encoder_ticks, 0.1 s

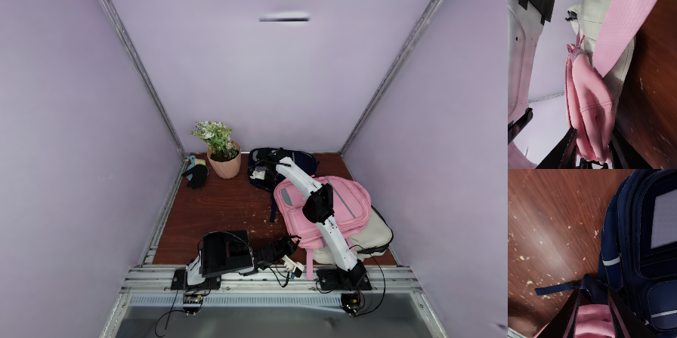R joints 36 145 145 -84 -1 -31, 412 -8 89, 8 8 -99, 91 -41 4, 36. L joints -79 118 30 79 -18 100, 140 -119 81, 49 -86 -14, 12 22 -97, 33. Camera -51 61 790, 64 1 -77, 0 -100 -1
2462,3696,3699,1097,2041,1696,36,1155,3390,2394,2952,1844,3186,33

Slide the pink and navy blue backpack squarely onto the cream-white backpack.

2433,3659,3572,1135,2068,1719,36,1154,3386,2398,3024,1837,3189,0
